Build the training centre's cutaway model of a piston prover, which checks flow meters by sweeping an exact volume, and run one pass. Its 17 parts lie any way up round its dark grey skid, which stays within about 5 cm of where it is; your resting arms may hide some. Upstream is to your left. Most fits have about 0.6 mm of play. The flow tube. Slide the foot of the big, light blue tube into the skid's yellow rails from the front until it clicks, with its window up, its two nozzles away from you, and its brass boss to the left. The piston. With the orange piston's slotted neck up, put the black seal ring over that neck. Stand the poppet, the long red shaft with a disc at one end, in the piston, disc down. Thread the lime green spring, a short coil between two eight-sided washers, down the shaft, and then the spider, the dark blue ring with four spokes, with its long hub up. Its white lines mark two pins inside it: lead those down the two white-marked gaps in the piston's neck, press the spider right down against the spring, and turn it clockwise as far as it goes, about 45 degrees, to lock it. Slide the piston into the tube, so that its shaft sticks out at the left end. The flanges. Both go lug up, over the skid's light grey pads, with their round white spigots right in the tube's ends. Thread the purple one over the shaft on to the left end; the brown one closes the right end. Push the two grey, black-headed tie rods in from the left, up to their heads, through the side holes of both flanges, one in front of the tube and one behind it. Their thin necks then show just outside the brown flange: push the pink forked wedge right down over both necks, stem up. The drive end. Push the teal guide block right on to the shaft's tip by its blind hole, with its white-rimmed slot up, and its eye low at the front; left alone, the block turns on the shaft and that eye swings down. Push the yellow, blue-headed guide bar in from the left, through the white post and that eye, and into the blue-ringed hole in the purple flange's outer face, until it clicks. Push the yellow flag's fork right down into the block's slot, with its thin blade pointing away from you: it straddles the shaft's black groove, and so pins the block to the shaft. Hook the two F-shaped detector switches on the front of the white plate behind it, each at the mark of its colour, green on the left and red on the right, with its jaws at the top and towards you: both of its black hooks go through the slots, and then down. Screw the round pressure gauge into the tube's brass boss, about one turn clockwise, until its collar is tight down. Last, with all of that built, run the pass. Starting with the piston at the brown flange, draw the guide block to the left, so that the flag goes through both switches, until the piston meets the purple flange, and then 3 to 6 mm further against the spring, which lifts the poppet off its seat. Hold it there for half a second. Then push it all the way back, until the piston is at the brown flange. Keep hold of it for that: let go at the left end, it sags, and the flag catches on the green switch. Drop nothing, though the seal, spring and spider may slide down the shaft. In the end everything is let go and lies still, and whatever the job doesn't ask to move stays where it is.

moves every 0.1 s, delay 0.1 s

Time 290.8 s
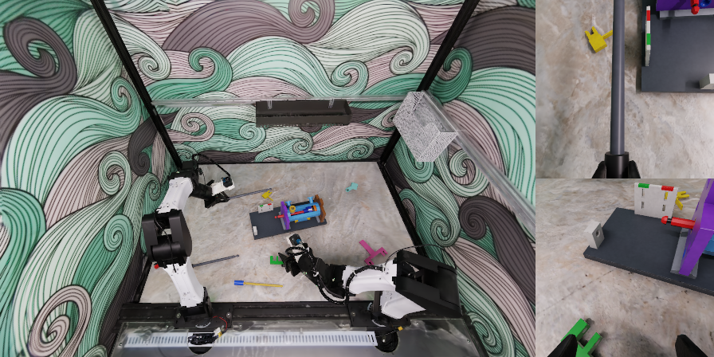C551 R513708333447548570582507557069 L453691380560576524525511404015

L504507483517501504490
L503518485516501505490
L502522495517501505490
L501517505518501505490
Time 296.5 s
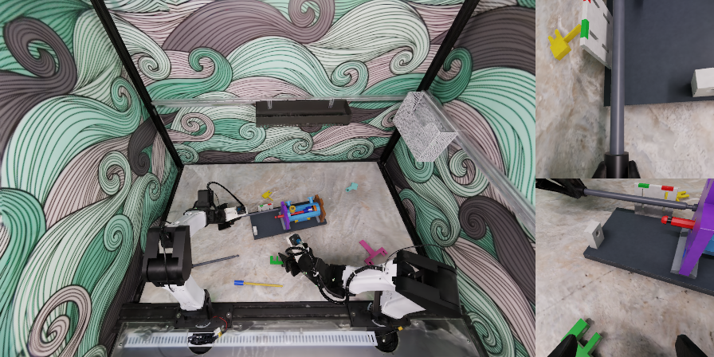C551 R513708333447548570582507557069 L463711371558572539520534408015

L507500502
L509500502
L509500502
L509499502
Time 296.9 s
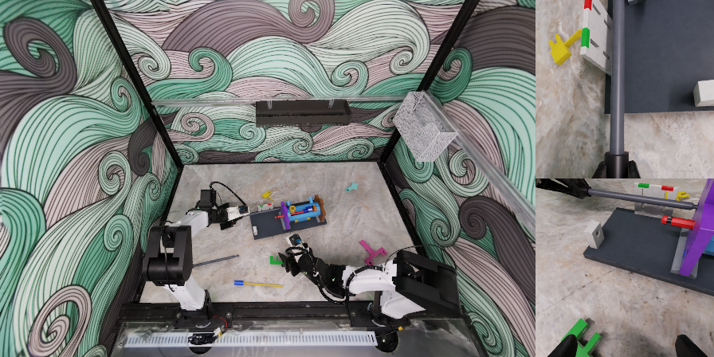C551 R513708333447548570582507557069 L465711371558571539520535408015

L509499502
L508499502
L508498502
L508498502
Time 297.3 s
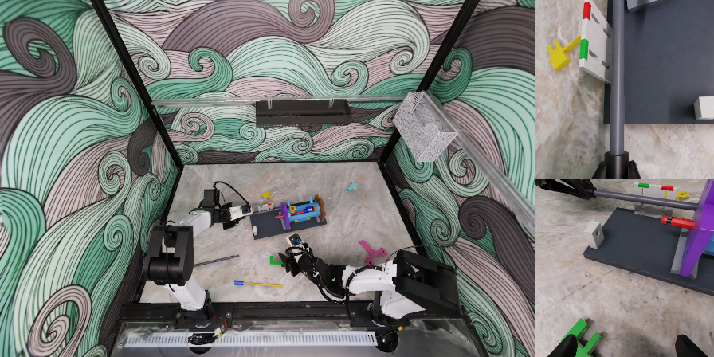C551 R513708333447548570582507557069 L468711372558571540520534408015

L508499502
L508499503
L509499503
L508498503
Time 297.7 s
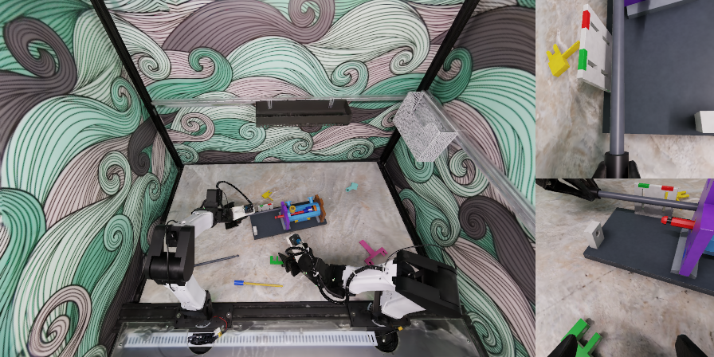C551 R513708333447548570582507557069 L470711372558571540520534408015

L509498503
L509498503
L509498504
L509498504
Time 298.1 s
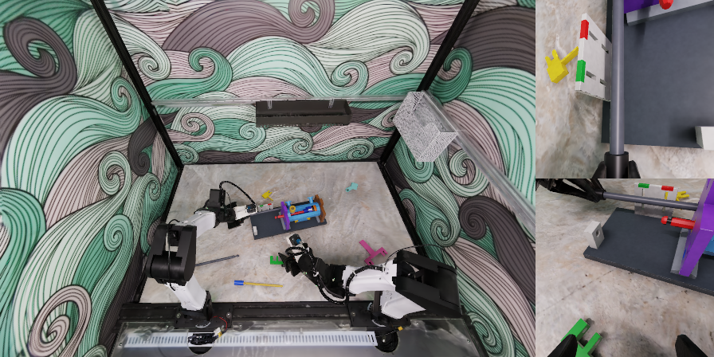C551 R513708333447548570582507557069 L473711372558571540521534408015

L509498504
L509497504
L509497504
L509497504
